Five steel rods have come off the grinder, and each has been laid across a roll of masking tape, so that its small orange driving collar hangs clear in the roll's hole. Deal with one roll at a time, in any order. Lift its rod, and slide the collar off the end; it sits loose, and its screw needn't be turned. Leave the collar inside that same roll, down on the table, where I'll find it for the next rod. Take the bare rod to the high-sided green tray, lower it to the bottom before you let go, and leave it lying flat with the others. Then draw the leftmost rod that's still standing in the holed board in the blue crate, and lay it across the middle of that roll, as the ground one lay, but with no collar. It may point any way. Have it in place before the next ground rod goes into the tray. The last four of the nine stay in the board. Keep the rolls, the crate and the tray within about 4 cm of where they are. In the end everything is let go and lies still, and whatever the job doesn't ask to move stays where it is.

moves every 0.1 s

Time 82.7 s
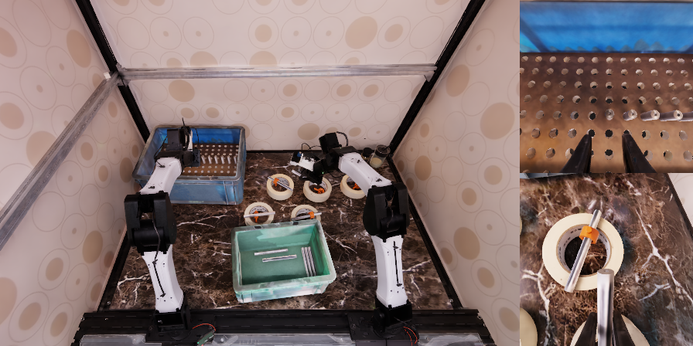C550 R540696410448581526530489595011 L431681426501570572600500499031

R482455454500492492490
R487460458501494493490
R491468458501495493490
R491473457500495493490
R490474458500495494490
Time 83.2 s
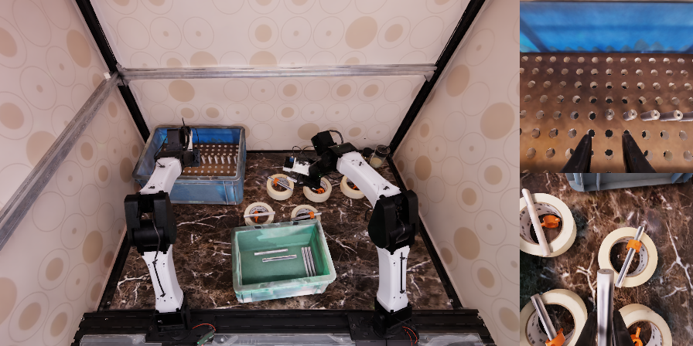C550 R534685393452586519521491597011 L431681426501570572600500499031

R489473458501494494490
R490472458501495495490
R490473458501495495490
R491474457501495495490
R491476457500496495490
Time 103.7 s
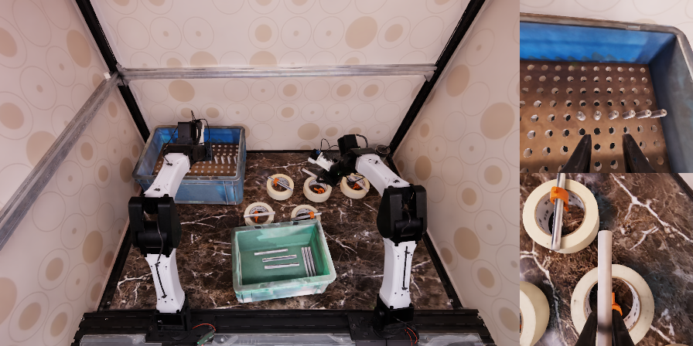C550 R559697408455585529557502582011 L447672425513568572599489493031

R513512495495502494490 L478523502498496509500
R512508496496502495490 L481523501498496508500
R511507496497502495490 L482523500498496507500
R510507496497502496490 L482524499497496507500
R510507497497502496490 L482522499497496507500
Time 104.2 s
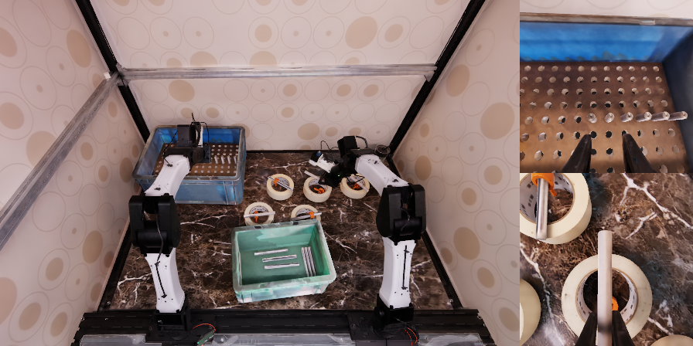C550 R562700408461587529559500580011 L443675426508567574600495494031

R509507496496501496490 L483521499497496506500
R508507496496501497490 L485520498497496505500
R506505496497501498490 L487519498497497504500
R505501496 L489518497497497503500
R504499496 L489517497496497503500
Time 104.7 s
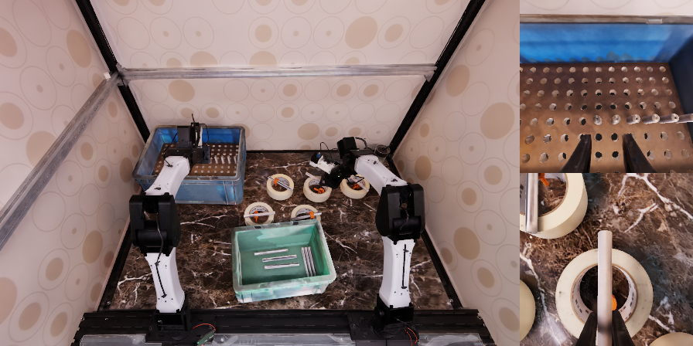C550 R563702408463589528560500580011 L442676427506567574600498495031

R504499496 L489517497496497503500
R503499496 L489517496496497503500
R503499496 L491515496496497502500
R502498496 L494511497497498501500
R501498497 L498504499
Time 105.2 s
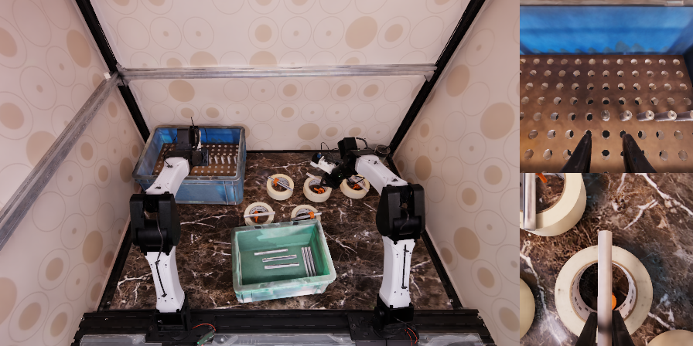C550 R564702408464589527561500579011 L439680426502569572600500497031

R500498498
R500497499
R500497500
R500497501
R500497501
R500497501
R500497501
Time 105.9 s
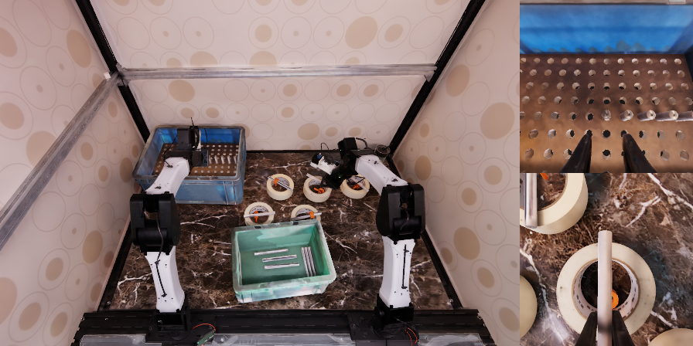C550 R564703407464589526561501579011 L439681426502569572600500498031

R500497501
R500497501
R500497501
R500497501
R499505502501499500507 L501499500501500500495
R499511502 L501499500501500500495
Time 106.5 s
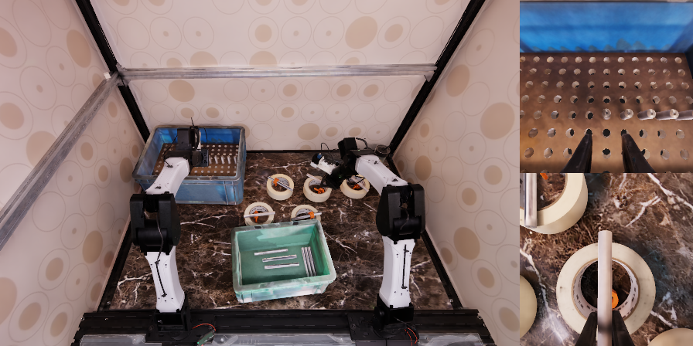C550 R564703407464589526561501579011 L439681426502570571600500498028

R499516502 L501499500501500500494
R499518501 L501497501501500500494
R499519501 L501496501
R499518502 L501496501
R499519502 L500496501
